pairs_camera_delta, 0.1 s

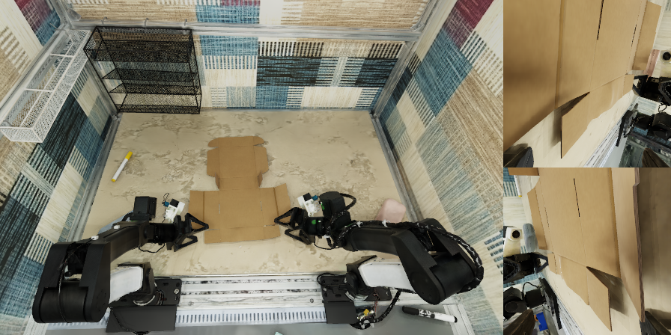R 103 190 891, -84 12 53, 49 60 64, 79. L -165 207 870, 82 14 56, 51 -62 -59, 80. Camera 882, 3 -57 -82

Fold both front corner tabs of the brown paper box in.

R: position x=-17 y=-5 z=-4 rotation rx=+0.9 ry=-0.9 rz=+0.7 grip=+1 | L: position x=+15 y=-9 z=+2 rotation rx=+2.9 ry=+0.6 rz=+0.4 grip=+1
